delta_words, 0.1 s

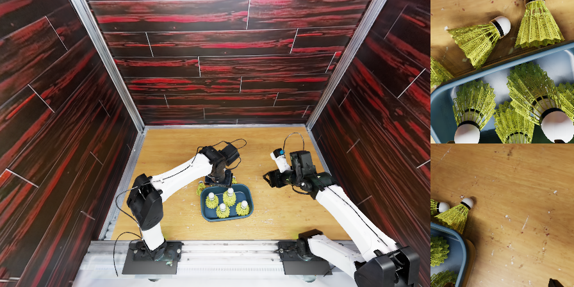R 236 699 386, -40 76 52, 90 20 40, 64. L 8 729 361, 10 99 10, 98 -7 -19, 63. Camera 884, -2 77 63, 100 2 0

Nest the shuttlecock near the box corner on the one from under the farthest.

R right 0 tipaway 0 close 1 L left 61 down 24 away 25 tipnear 3 ccw 18 tipright 7 open 1
